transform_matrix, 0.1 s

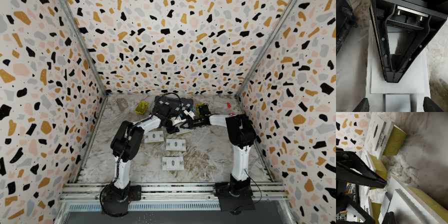R 387 -48 63, -3 93 -38, 35 -34 -87, 0. L 375 -12 72, 17 -62 -76, -97 -25 -1, 56. Camera -114 93 882, 61 -5 -79, -4 -100 3
right matrix: 0.935 0.354 -0.029 0.387 0.159 -0.344 0.926 -0.048 0.317 -0.870 -0.377 0.063; gripper: 0.000
left matrix: 0.184 -0.968 0.172 0.375 -0.741 -0.251 -0.623 -0.012 0.646 -0.013 -0.763 0.072; gripper: 0.056

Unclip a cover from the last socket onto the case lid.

right matrix: 0.940 0.340 -0.031 0.384 0.160 -0.359 0.920 -0.051 0.301 -0.869 -0.392 0.048
left matrix: 0.212 -0.966 0.148 0.370 -0.759 -0.258 -0.597 -0.008 0.615 0.014 -0.788 0.050
